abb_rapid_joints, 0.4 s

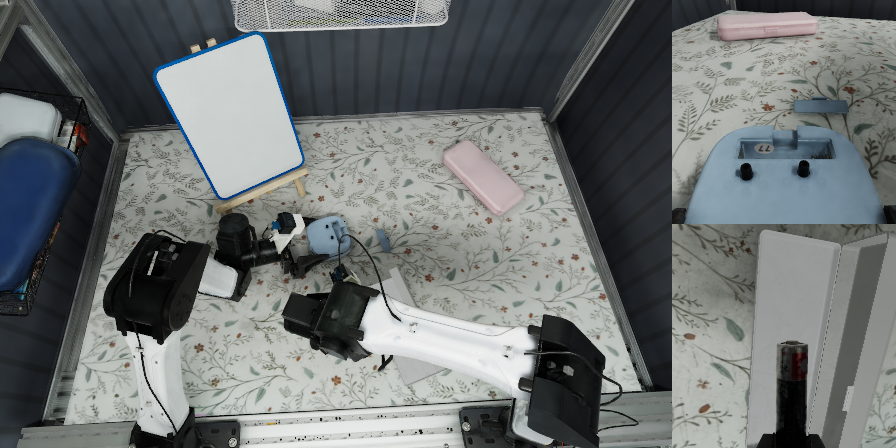R joints 65 105 83 -80 22 42, 174 -67 117, 26 -33 -91, 38 -83 41, 13. L joints -16 128 48 59 57 18, 387 51 37, 28 -94 -18, -96 -28 1, 87. Camera 19 10 836, 45 0 -89, -5 -100 -2
T_ROB_R: MoveAbsJ [65.2,104.7,83.4,-80.5,22.4,42.4], vmax, fine, tool0;
T_ROB_R: g_MoveTo 12.8;
T_ROB_L: MoveAbsJ [-15.5,128.0,47.9,59.0,57.0,18.1], vmax, fine, tool0;
T_ROB_L: g_MoveTo 87.4;

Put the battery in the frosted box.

T_ROB_R: MoveAbsJ [72.2,99.9,73.5,-76.4,27.3,52.9], vmax, fine, tool0;
T_ROB_R: g_MoveTo 7.7;
T_ROB_L: MoveAbsJ [-15.7,127.9,47.2,58.7,57.2,18.5], vmax, fine, tool0;
T_ROB_L: g_MoveTo 77.3;
